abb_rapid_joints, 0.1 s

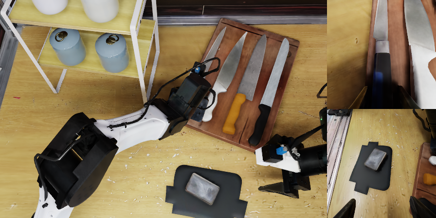R joints -5 77 50 -67 -47 -97, 203 -195 130, 1 74 -68, 100 -1 0, 76. L joints -44 127 85 -4 -16 -15, 442 -46 35, 66 -24 -71, -37 -93 -2, 38. Camera -3 -5 855, 44 5 -90, 3 -100 -4
T_ROB_R: MoveAbsJ [-5.2,77.4,49.8,-66.7,-47.1,-96.7], vmax, fine, tool0;
T_ROB_R: g_MoveTo 75.6;
T_ROB_L: MoveAbsJ [-43.7,127.2,85.2,-4.5,-16.0,-14.9], vmax, fine, tool0;
T_ROB_L: g_MoveTo 38.3;

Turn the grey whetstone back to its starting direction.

T_ROB_R: MoveAbsJ [-0.8,74.2,50.5,-63.8,-38.9,-84.6], vmax, fine, tool0;
T_ROB_R: g_MoveTo 76.0;
T_ROB_L: MoveAbsJ [-44.5,118.0,81.4,-8.8,-16.5,-15.7], vmax, fine, tool0;
T_ROB_L: g_MoveTo 38.1;
